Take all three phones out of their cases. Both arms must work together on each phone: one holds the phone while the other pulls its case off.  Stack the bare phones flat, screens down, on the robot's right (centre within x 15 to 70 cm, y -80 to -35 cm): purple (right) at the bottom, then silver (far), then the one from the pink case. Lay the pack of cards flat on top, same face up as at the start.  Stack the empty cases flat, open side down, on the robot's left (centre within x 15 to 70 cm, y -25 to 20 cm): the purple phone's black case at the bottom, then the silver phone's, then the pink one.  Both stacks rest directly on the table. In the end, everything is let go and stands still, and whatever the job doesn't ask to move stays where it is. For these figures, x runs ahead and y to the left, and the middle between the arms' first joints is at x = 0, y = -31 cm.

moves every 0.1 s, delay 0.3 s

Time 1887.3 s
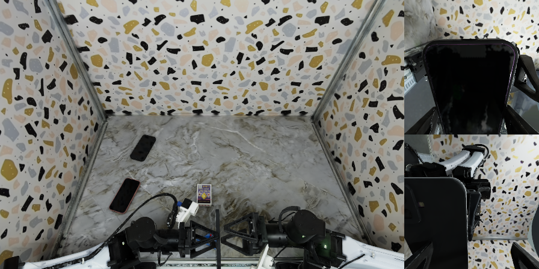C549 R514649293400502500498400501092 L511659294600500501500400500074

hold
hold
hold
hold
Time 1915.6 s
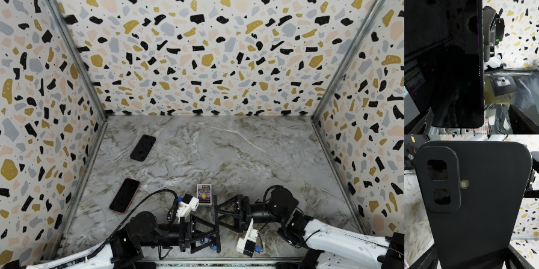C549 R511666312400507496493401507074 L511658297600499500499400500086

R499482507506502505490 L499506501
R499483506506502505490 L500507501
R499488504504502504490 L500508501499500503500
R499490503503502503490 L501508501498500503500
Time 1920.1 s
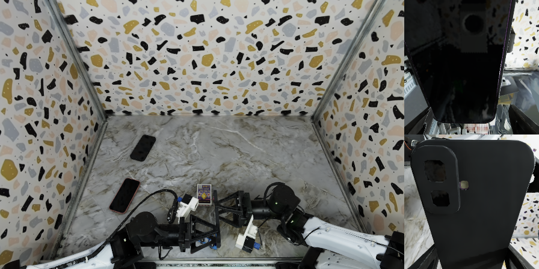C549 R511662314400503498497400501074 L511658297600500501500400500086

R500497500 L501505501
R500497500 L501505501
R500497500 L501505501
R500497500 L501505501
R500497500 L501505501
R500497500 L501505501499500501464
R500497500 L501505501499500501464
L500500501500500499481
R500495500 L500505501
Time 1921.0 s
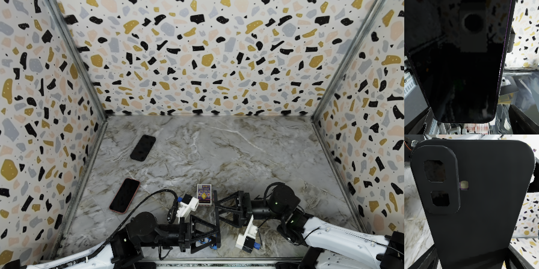C549 R511662314400503497497400502074 L511659297600500500500400500077

R500495500 L500506501
R500495500 L500506501
R500496500 L500506501
R500496500 L500506501
R500496500 L500506501
R500496500 L500506501
R500496500 L500506501
R500496500 L500506501
R500496500 L500506501
R500496500 L500506501
R500496500 L500506501
R500496500 L500506501
R500497500 L500506501
R500497500 L500506501
R500497500 L500506501
R500497500 L500506501499500502531
R500497500 L500506501499499502531
L500504501500499501517
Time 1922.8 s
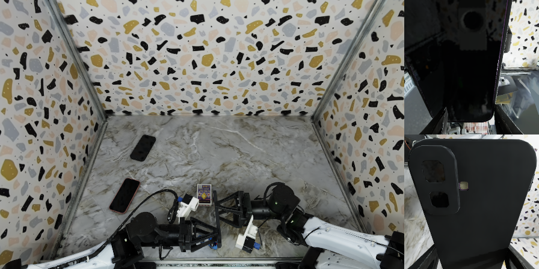C549 R511662314400504497496400502074 L512658297600498500498400500052

R499502500 L500506502
R500502500 L500506502
R500502500 L500507502499499503500
R500502500 L500507502499499503500
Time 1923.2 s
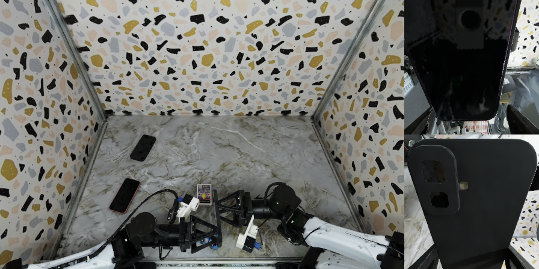C549 R511661314400502497498400501074 L512658297600498500498400499081

R499502500 L500506502
R500502500 L500506502
R500502501 L500506502
R500502500 L500506502
R499502500 L500506502
R499502500 L500505502
L500505501
L500504501
L500504501
L500503501
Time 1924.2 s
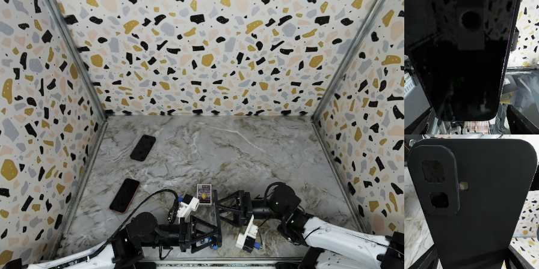C549 R511661314400502498498400501074 L512658297600498500498400499081

L500503501
L500503501
L500503501
L500503501
L500503501
L500503501
L500503501
L500503501
L501503501
L502503501
L502503501
L502503501
L501502501
L501502501
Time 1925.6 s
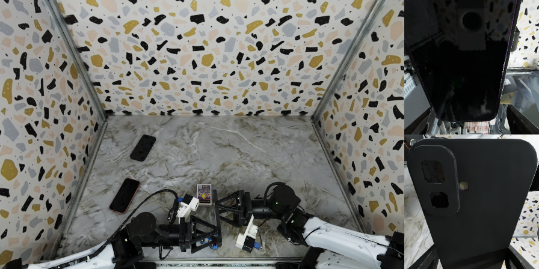C549 R511661315400503498497400501074 L512659297600499500499400499081

L501502501
L501502501
L501502501
L501502501
L501502501
L501502500
L501502501
L501502501
L501502500
R502499500500503501490 L502503500
R503499500500505501490 L503503501
R505499501500507501490 L503504501
R506500501500509500490 L504505501
R506502501499508500490 L504506500
R505505501499506500490 L503509500498500503500
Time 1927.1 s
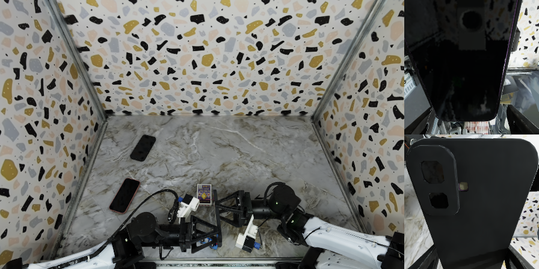C549 R511661315400503499497400501074 L512658297600498500498400499081

R504507502499505500490 L503511501497499504500
R503508502499504499490 L502511501497499504500
R503508501499504500490 L502511501497499504500
R503508501499504500490 L502511501497500504500
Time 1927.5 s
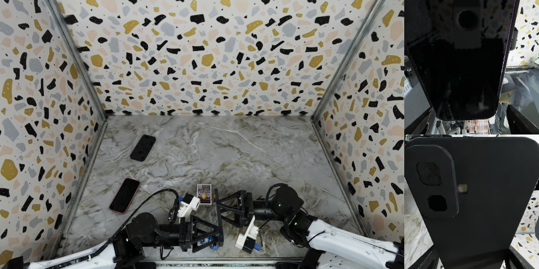C549 R511660314400502502498400501074 L512657297600496500496400498081

R503507501499504500490 L502511501497500504500
R503504500 L502508500498500503500
R502501500 L501506500
L501505500
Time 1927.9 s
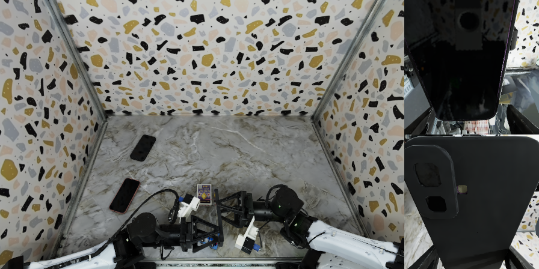C549 R512661315400503505497400502074 L512658298600498501498400499081

L501505500
L501504499
L500504499
L500504499
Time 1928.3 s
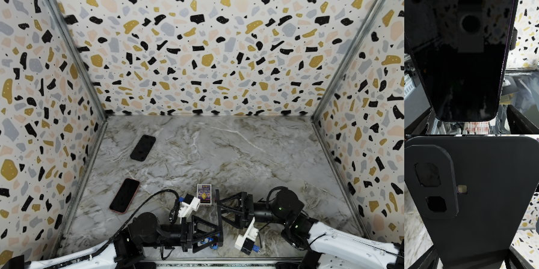C549 R512662315400503507497400502074 L513659298600499501499400499081

L500504499
R500499498 L500504499
R500499498 L500504499
L500504499
L500504499
L500504499499500501468
R500499498 L500504499499500501468
L500502499499500500483
R499497499 L500506500
R499505500500499497490 L500490500501500496500
R497520501497499492490 L502459501507500486500
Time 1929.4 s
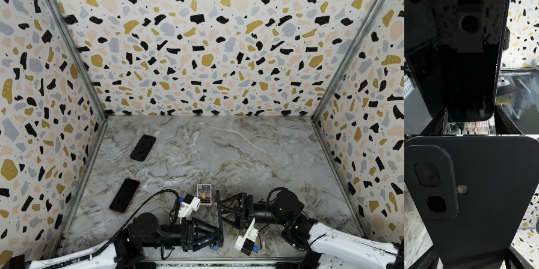C549 R512661315400501507499400502074 L513661298600501501501400500051

R497520502497499492490 L502460502506500486500
R497520502497499492490 L502461502506500487500
R498520502497500492490 L503463502506500487500
R498520502496501492490 L503463501506500487500
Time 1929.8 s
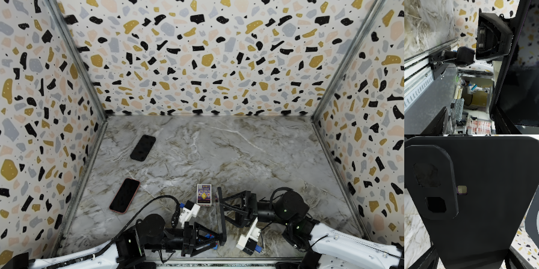C549 R513656314400495506505400498074 L512671297599513500513401506050

R499520503496501493490 L503466501506500488500
R500516503496501494490 L501474501505500490500
R500511502497501496490 L500483501504500493500
R500507501498501498490 L500489501503500495500
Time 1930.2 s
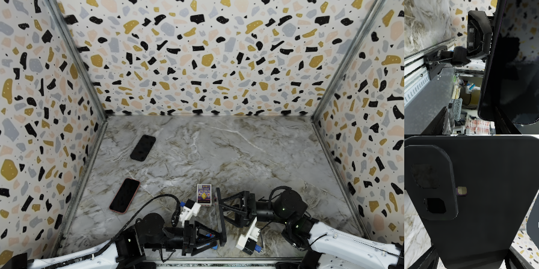C549 R512657314400498505502400498074 L513667297600509500509401505050

R501502500 L500494500502500497500
R501500500
L500502500
L500504500
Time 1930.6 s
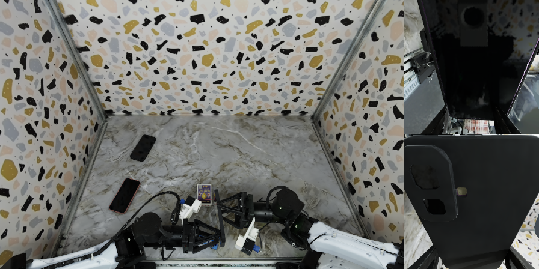C549 R512661315400502505498400501074 L513662297600502500502400502050

L500505500
L500505500
L500505500
L500504500
L500504500
L500504500
L500504500
L500504500
L500504500
L500504500
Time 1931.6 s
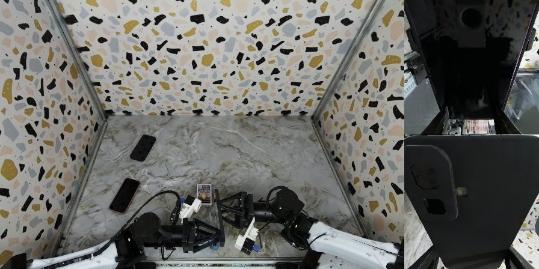C549 R512661315400503506498400501074 L513660297600500500500400501050

L500503500
L499502501
L499502501
hold
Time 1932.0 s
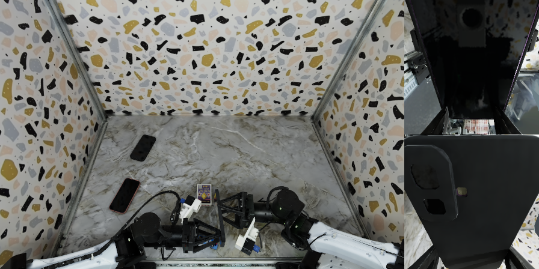C549 R512661315400502506498400501074 L513661297600501500501400501050

hold
hold
L498501500
L496501500
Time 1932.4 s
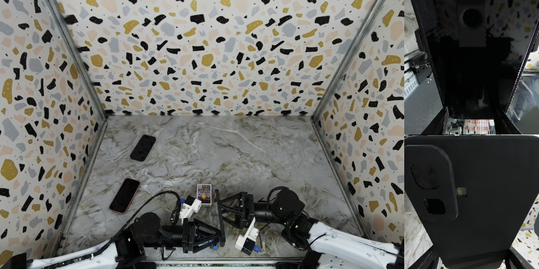C549 R512661315400502506498400501074 L513661297600502500502400501050

L494501500
L493503499
L496505498
L498507498
L499508498
L500508499
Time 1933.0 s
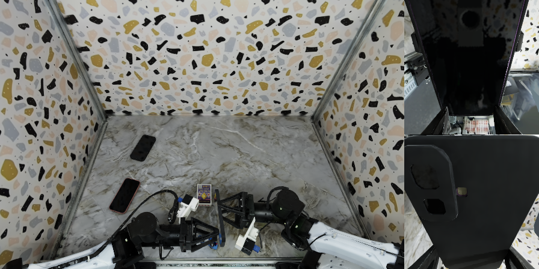C549 R512661315400502506498400501074 L511659298600500501500400500050

L500507499
L500507499
L500506500
L500505500
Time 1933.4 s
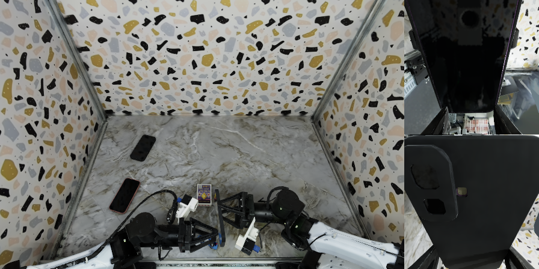C549 R512661315400502506498400501074 L511659297600499501499400500050

L500503500
L500502500
hold
hold
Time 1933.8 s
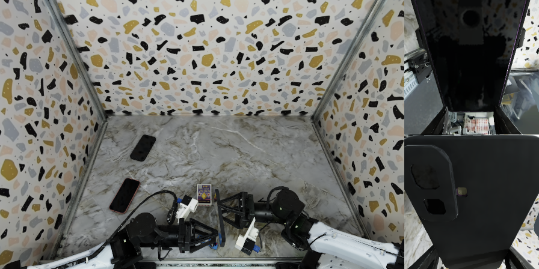C549 R512661315400502506498400501074 L511660297600500500500400501050

hold
L500500500500500500540
L500499500500500500540
L500499500500500500524
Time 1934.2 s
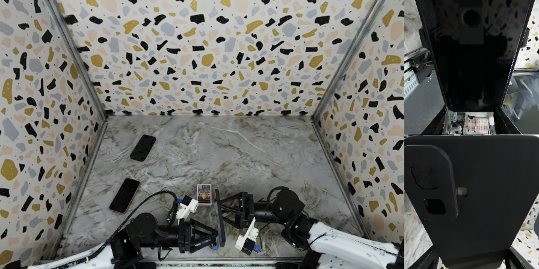C549 R512661315400502506498400501074 L511661297600501500501400501050

hold
hold
hold
hold
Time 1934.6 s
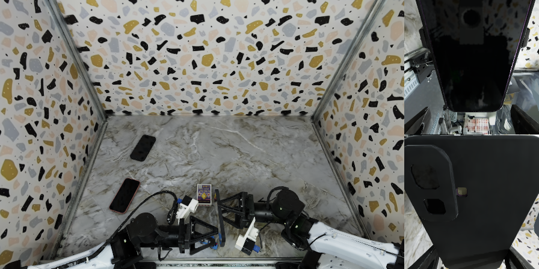C549 R512661315400502506498400501074 L511661297600501500501400501091

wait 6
R501500500500502500490 L501497500
R503500500500505500490 L502496500
R505500501500507500490 L503496500
R505502502499509499490 L504494500
R503504503498507498490 L504492500
R501506505498506497490 L505489501
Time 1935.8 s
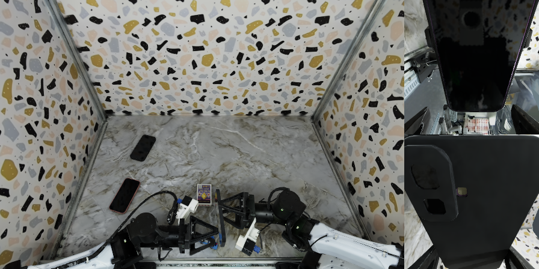C549 R513660314400501508499400500074 L511661297600502500502400501091

R500507505498504497490 L504488500
R500506504498503498490 L503489500
R500504502 L502489500501500497500
R500503502 L502489500501499497500
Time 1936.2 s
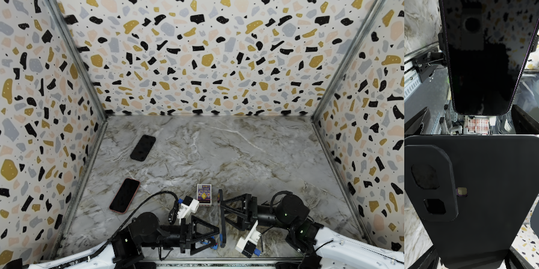C549 R514660314401501513500400500074 L512662297600503500503400502091

R500502501 L502489500501499497500
L502490500501499497500
L501492501
L500495501
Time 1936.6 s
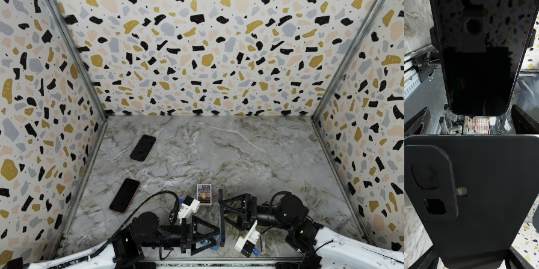C549 R514661315401502515498400501074 L512662297600503500503400502091

L500497501
L500498500
hold
hold
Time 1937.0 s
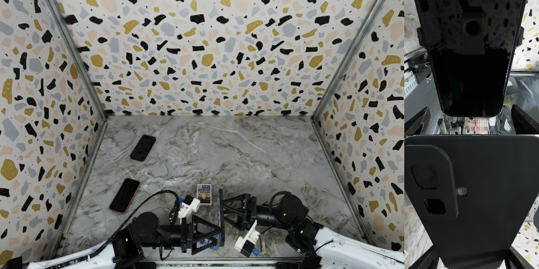C549 R514661315401502515498400501074 L512660297600502500502400501091

hold
hold
hold
L502501500
